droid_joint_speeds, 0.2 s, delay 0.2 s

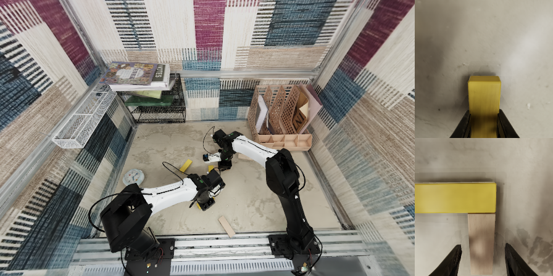R joints 35 130 108 -62 -7 -55, 371 -24 30, -1 17 -99, 100 -1 -1, 52. L joints -53 93 54 -42 0 7, 182 68 24, 7 -12 -99, -85 -52 0, 29. Camera -43 58 797, 63 -1 -78, -3 -100 -1

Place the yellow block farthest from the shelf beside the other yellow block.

[-0.25, -0.07, 0.08, -0.18, -0.02, -0.10, 0.26, -0.04, 0.13, 0.16, -0.03, -0.13, -0.75, 0.80]
